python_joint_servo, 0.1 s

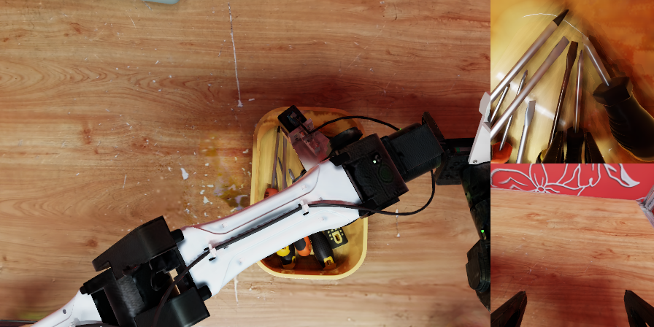R joints -1 83 16 41 -7 -4, 357 -307 85, 90 6 -42, 8 -100 3, 93. L joints -60 147 130 -70 -11 -99, 277 -122 18, 19 5 -98, 62 -78 8, 19. Camera 157 0 763, 18 0 -98, 4 -100 1
right.servo_j([-0.016, 1.450, 0.288, 0.715, -0.116, -0.078])
right.gripper.move(0.093)
left.servo_j([-1.053, 2.569, 2.276, -1.213, -0.186, -1.734])
left.gripper.move(0.019)

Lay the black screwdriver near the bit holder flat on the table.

left.servo_j([-1.053, 2.571, 2.270, -1.209, -0.187, -1.736])
left.gripper.move(0.020)
